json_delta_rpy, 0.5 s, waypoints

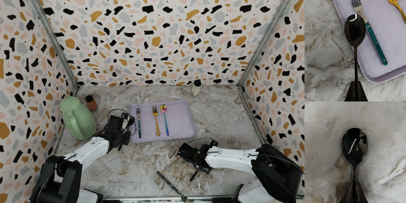R 199 -202 14, 36 -36 -86, -67 -74 3, 4. L 330 200 67, 55 -18 -82, -28 -96 2, 5. Camera -111 68 875, 64 -2 -77, -2 -100 0

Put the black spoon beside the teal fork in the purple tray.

{"right": {"position": {"x": 1.7, "y": 5.3, "z": 60.3}, "rotation": {"roll": 1.6, "pitch": -0.3, "yaw": -0.1}, "grip": 0.00}, "left": {"position": {"x": 103.2, "y": -111.1, "z": 3.9}, "rotation": {"roll": -0.7, "pitch": -4.9, "yaw": 21.0}, "grip": 0.00}}
